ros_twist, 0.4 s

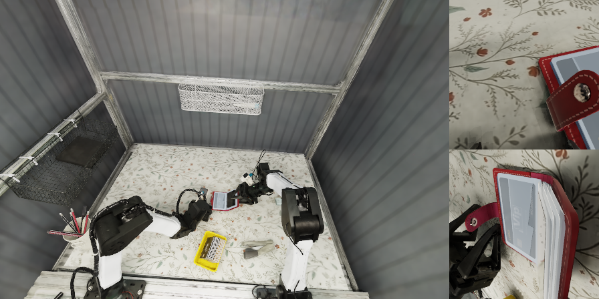R 365 -125 66, -5 75 -66, -3 -66 -75, 42. L 357 29 14, 80 -18 -57, -24 -97 -4, 56. Camera -78 -69 843, 70 1 -71, 5 -100 3

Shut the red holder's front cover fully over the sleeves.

right_twist: {linear: {x: -0.001, y: 0.000, z: -0.001}, angular: {x: 0.01, y: 0.02, z: 0.00}}
right_gripper: {position: 0.042}
left_twist: {linear: {x: -0.001, y: 0.002, z: 0.000}, angular: {x: 0.00, y: 0.00, z: 0.00}}
left_gripper: {position: 0.056}
